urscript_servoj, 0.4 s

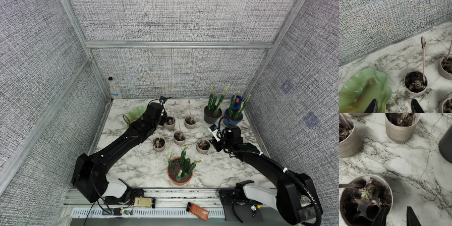R joints 13 66 32 -12 -13 -20, 295 -199 101, 59 36 -72, 59 -80 8, 25. L joints -33 80 64 -15 -20 5, 387 122 261, 86 -16 -48, -30 -92 -23, 41. Camera -134 70 876, 64 0 -77, 0 -100 1
servoj([0.2350, 1.1590, 0.5540, -0.2163, -0.2309, -0.3527]) # right
rq_move(187) # right
servoj([-0.5800, 1.3911, 1.1221, -0.2552, -0.3442, 0.0809]) # left
rq_move(144) # left

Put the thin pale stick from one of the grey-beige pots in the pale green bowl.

servoj([0.2305, 1.1643, 0.5814, -0.2526, -0.2593, -0.3802]) # right
rq_move(190) # right
servoj([-0.8246, 1.5857, 1.5293, -0.7335, -0.2785, 0.0445]) # left
rq_move(145) # left
